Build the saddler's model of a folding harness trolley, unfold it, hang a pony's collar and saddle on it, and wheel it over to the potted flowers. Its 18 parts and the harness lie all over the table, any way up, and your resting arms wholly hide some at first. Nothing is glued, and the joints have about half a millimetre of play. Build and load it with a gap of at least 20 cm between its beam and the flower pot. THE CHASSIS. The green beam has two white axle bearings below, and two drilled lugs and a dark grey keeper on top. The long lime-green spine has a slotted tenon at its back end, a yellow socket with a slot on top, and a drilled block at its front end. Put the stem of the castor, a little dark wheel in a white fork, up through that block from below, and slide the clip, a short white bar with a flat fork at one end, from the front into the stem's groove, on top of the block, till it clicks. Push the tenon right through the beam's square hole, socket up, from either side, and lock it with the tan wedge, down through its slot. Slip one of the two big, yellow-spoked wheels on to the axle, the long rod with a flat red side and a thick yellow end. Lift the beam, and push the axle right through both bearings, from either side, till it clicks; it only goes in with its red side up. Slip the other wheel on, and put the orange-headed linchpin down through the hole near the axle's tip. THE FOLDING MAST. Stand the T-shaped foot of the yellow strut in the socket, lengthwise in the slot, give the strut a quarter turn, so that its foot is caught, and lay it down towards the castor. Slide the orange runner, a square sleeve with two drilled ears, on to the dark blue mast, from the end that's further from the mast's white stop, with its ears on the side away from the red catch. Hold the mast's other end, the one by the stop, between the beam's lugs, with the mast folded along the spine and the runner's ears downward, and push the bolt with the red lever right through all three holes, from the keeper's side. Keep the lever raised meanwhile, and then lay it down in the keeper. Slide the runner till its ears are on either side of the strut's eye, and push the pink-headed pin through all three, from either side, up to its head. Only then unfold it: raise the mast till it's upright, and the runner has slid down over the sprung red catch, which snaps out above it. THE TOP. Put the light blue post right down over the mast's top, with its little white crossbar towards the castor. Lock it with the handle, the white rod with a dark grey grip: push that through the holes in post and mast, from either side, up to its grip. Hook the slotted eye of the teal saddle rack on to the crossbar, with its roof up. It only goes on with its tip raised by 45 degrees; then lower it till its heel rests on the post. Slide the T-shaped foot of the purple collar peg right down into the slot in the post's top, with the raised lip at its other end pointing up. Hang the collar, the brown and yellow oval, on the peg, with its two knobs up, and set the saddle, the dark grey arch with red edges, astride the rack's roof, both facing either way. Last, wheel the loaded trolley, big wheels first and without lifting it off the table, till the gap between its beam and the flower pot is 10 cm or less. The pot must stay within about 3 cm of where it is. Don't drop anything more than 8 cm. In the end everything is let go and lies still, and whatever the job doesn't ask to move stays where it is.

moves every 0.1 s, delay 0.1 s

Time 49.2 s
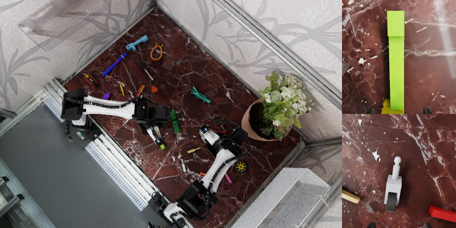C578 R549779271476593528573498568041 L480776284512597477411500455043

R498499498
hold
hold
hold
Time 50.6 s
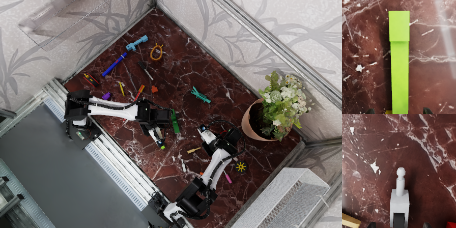C578 R545786273476592530580501560041 L482782284512597477410500456043

R495515505 L500515498
R495515503 L500514499
R495515502 L500513499
R495516500 L500514499
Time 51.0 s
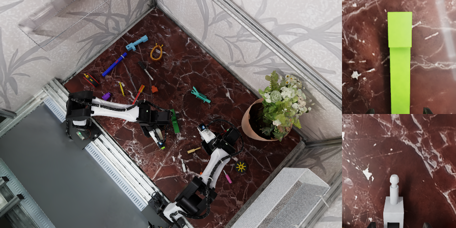C578 R545787274478592533581498559041 L482785283513596477411501455043

R494515499497500500500 L499514499
R494513499497500500500 L498514499
R495512498497500500500 L497511500
R495511498497500500500 L497508501
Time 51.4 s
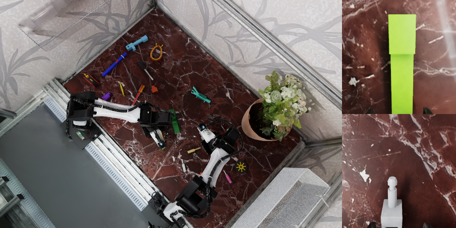C578 R545788275478592533581498559041 L483788282513596477411501455043

R495511498497500500500 L497507502
R495510498497501500500 L497506502
R497506498 L497506502
R500502499 L496506502
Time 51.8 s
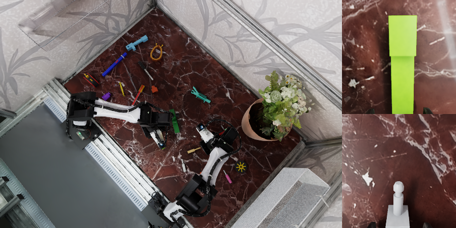C578 R544791275477592531581500559041 L483788282513596477411501455043

L496506502
L498504502
L500502502
hold
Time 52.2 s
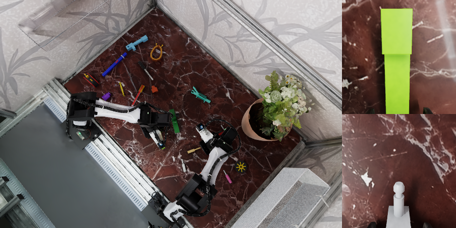C578 R544791274478593530581500558041 L482790282512597477411500455043

hold
hold
R500499500500499500460 L499500500500500501460
R500499500500499500460 L499500500500500501460
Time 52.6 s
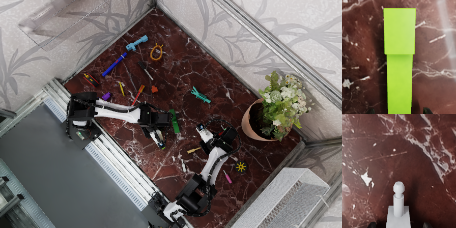C578 R544791274478593530581500558031 L482790282513597477411501455032

R500499500500499500480 L499500500500500501479
R500499500500500500484 L500500500500501500483
R500499500500500500484 L500500500500501500483
R500499500500500500484 L500500500500501500483
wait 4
R500496500 L500495500
R500493500 L500490500
R500489501 L500486500
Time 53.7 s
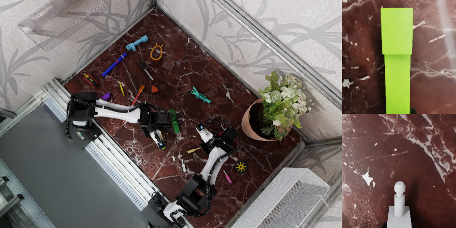C578 R544791274478593530581501558017 L482790282512597477411500455018

R500485501 L502481500
R501482502 L504478501499497497490
R502480502 L505475502499495496490
R501477501502502502490 L505469502497490495490
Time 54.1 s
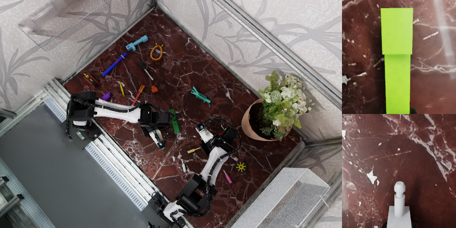C578 R543790274477593528581503558017 L481788282509597477411498455018

R500473500502504506490 L506460503495485493490
R493466499501507512490 L508451505493480491490
R484462497501510517490 L509448505491477491490
R475461492499512522490 L508451504488475492490
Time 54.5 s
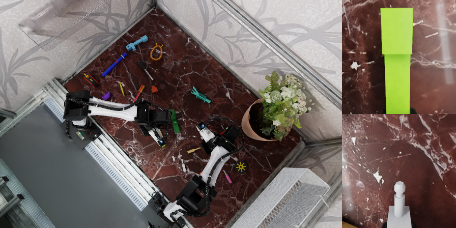C578 R542786274473592528582508556017 L481782284514596477417499444018

R468460489498513525490 L507454503487475493490
R463457489498513525490 L507457503486475492490
R460456491498513525490 L507458502486475492490
R459457490497514525490 L506463501486476492490
